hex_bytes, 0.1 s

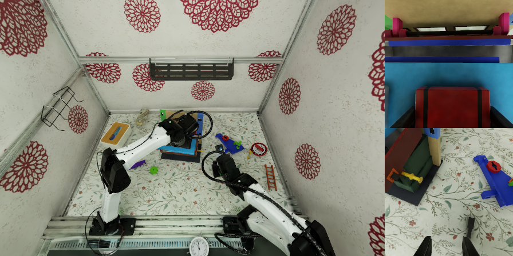R 127 745 396, -16 63 76, 97 -5 24, 29. L -66 699 483, -2 90 44, 99 8 -12, 70. Camera 879, 0 77 64, 100 0 0

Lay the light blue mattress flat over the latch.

800800800800800800AE280980E7F9800800800B17
